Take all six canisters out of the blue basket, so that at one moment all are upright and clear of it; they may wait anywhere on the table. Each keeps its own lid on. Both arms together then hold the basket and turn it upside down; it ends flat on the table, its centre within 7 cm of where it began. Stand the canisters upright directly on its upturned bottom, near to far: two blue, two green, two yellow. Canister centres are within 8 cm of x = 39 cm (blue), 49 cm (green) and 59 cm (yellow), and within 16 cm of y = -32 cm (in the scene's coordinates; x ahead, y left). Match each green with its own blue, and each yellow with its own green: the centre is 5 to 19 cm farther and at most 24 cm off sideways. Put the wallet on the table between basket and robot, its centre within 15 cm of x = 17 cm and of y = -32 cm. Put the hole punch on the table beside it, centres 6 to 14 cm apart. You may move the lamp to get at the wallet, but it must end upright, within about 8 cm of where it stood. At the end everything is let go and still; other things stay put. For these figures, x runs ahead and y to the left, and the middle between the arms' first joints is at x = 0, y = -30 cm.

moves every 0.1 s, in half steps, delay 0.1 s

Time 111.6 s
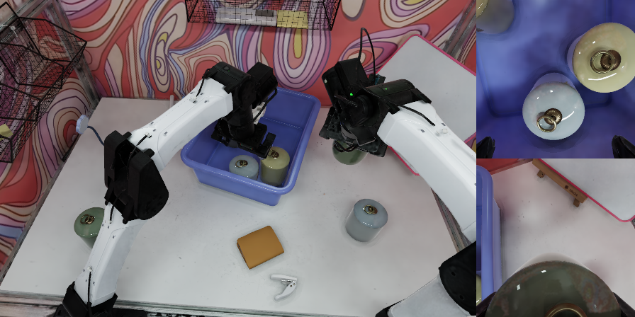C550 R568626369533578552587496452082 L505649380510598520589500454093

R562506471498496506490 L491498491
R562506471500496506490 L493496492
R560510470498494506490 L496496494
R560510470498494506490 L496498496
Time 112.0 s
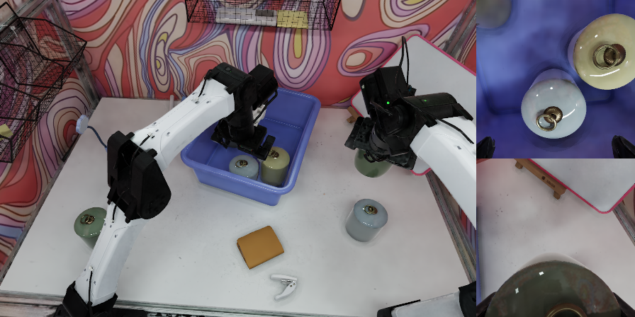C550 R580627362532582548586496449082 L504649379509598518588500453093

R558510474498492506490
R558512472498492506490 L498504500
R558512472496492504490
R558512472496490504490 L500504502
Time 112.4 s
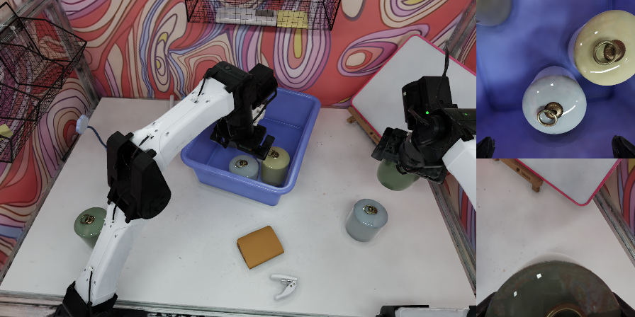C550 R592629354530584545585498447082 L504649378509598517588500453093

R558512472496490504490 L500506502
R558518468496490506490 L500506502
R558518468496488506490 L500506502
R552526470496488506490
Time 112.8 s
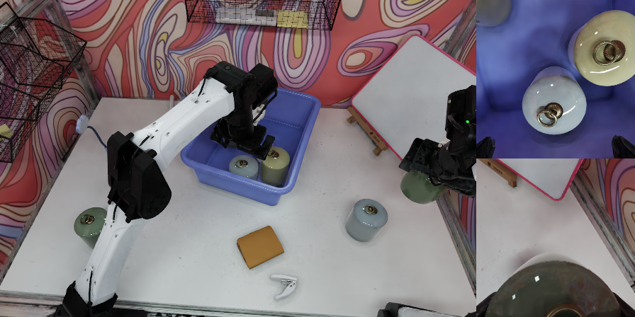C550 R604630347529587541583498444082 L504649378508598517588500453093

R548532476496486506490
R537552485498486504490
R530564494500486504490
R515574509504486502490
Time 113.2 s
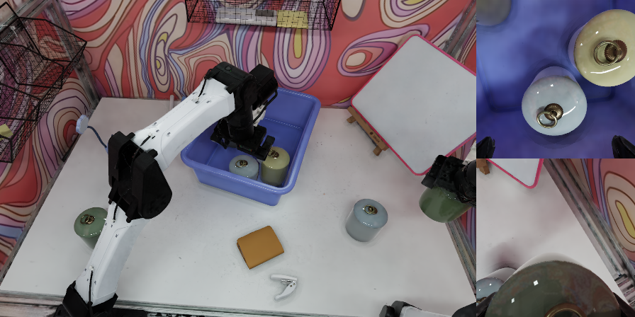C550 R613637339526590535583498444082 L504649378508598517588501453093

R510574521510486499490
R506572530514488497490
R508570531516490495490
R510568533518494495490
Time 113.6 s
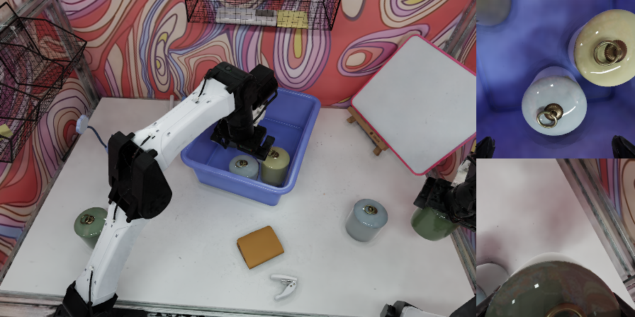C550 R613651336522592532584498446082 L504649378508598517588501453093

R512562533518494495490
R512542533518494495490
R514532533518494495490
R512530533516496495490
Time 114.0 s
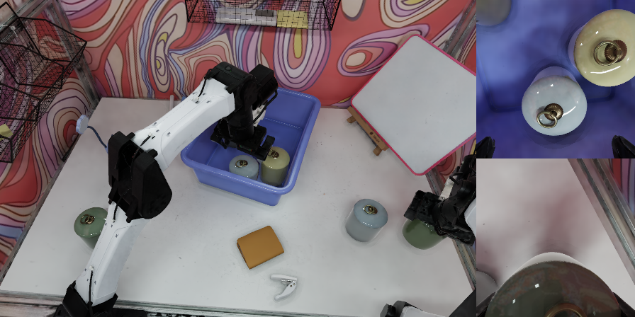C550 R613662336523592533585498447082 L504649378508598517588501453093

R508534527512496497490
R506532524510496499490
R506526524510496499490
R506522522510496499490
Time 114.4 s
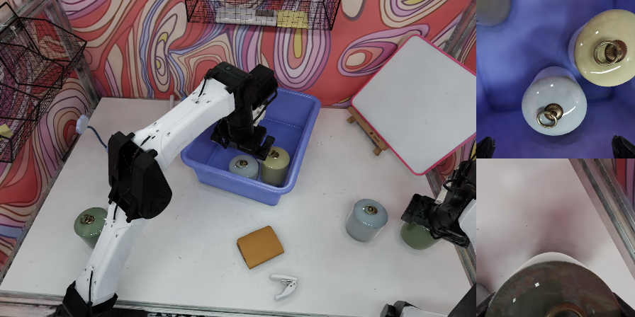C550 R614666338524591535585498447082 L504649378508598517588501453093

R506522522508496499490
R503524520508496499490
R503526518508496499490
R501522516508496499490
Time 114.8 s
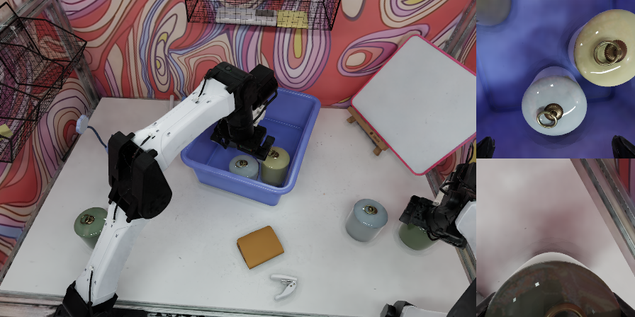C550 R614669338524590536585498447082 L504649378508598517588501453093

R503516518508496499490
R503508518508496499490
R503508518506496500490
R501508516506496500490
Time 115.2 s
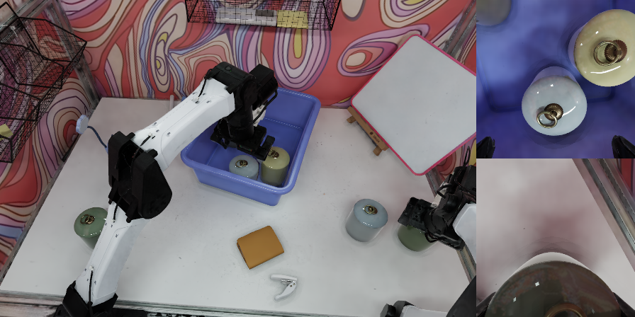C550 R615670338525590536585498447082 L504649378508598517588501453093

R501508516506496502490
R499506512506496502490
R499506508
R496506502
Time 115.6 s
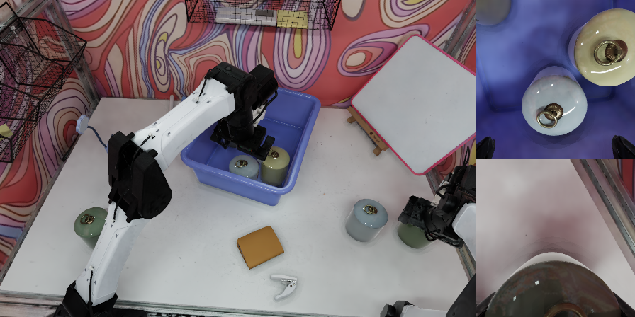C550 R615671340525589539585499448082 L504649378508598517588501453093

R496506498
R496508496
R496506496
R496508494
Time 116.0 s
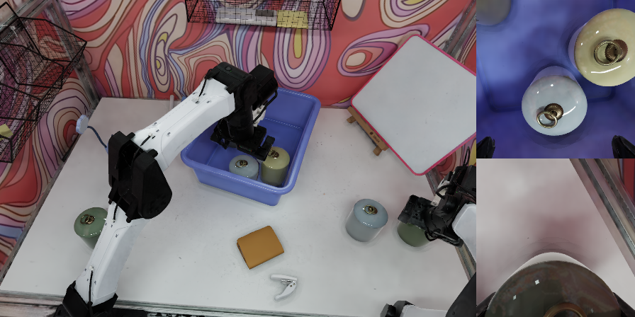C550 R615670341525588540586500448082 L504649378508598517588501453093

R496506494
R496506494496500502514 L500520502498496500500
R496506494496500502513 L500542504496492500500
R496506494496500502511 L502558506496492500500
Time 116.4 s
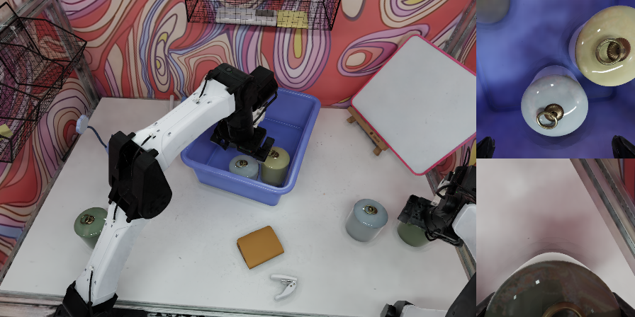C550 R615671341524588541586500449087 L503652378507599515588501453093

R500502496 L509554511500490498500
R500470496 L513540515506492494500
R502440494 L513530517508492493500
R502408498 L511526515508494493500
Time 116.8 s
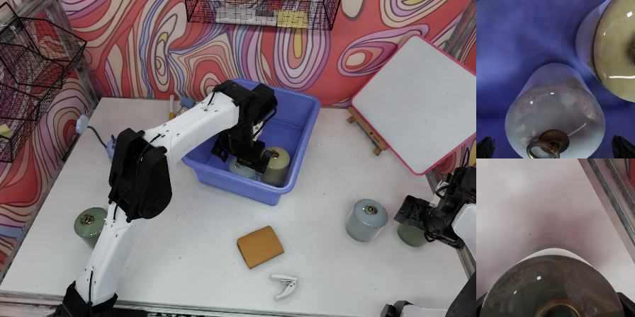C550 R614671340522589539586501449093 L503663377504599511590502456093

R504416502 L511506515507496491500
R502418496 L511506513508496493500
R497424488 L511508513508496493500
R497406490 L507518510508496493500
